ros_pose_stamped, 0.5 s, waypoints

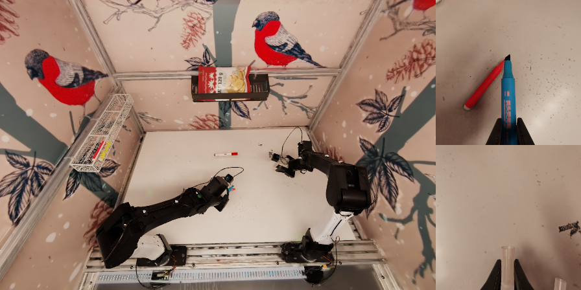R 389 -264 51, 32 48 -82, 92 -34 16, 14. L 222 43 94, 42 -39 -82, -68 -73 0, 14. Camera -116 63 881, 64 0 -77, -2 -100 -1
right_pose: {position: {x: 0.3890, y: -0.2644, z: 0.0511}, orientation: {x: -0.769, y: -0.563, z: -0.285, w: 0.103}}
right_gripper: {position: 0.0140}
left_pose: {position: {x: 0.2216, y: 0.0431, z: 0.0937}, orientation: {x: 0.887, y: -0.350, z: 0.282, w: 0.110}}
left_gripper: {position: 0.0142}

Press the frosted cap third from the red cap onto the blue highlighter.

right_pose: {position: {x: 0.3574, y: -0.1487, z: 0.0885}, orientation: {x: -0.503, y: -0.745, z: -0.435, w: 0.049}}
right_gripper: {position: 0.0000}
left_pose: {position: {x: 0.2226, y: 0.0441, z: 0.0961}, orientation: {x: 0.887, y: -0.347, z: 0.284, w: 0.107}}
left_gripper: {position: 0.0000}
